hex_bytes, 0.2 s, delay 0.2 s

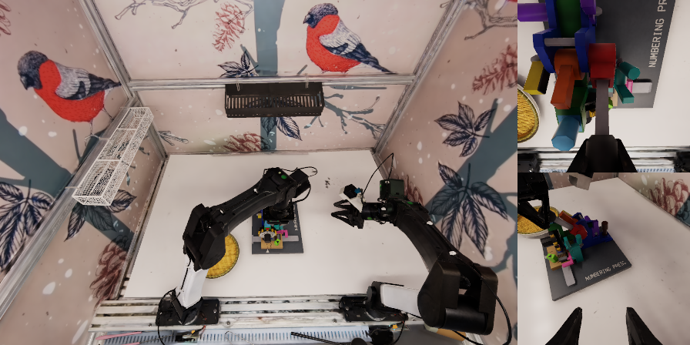R 265 702 405, -78 52 36, 42 1 91, 37. L 54 729 370, 0 100 1, 100 0 -1, 21. Camera 883, -1 77 64, 100 1 0

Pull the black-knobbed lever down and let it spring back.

8008008008008008009887F9800806800800800CDD
